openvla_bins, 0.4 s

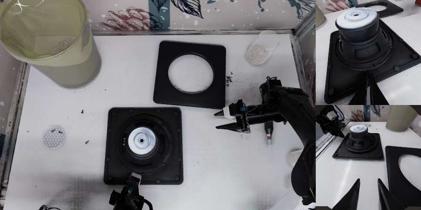R 206 54 769, -87 20 45, -6 -95 31, 41. L -75 255 762, 27 -55 79, 93 36 -6, 7. Camera 848, -1 -31 -95

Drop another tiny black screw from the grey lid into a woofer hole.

128 128 128 128 128 128 109 128 128 128 129 130 129 0
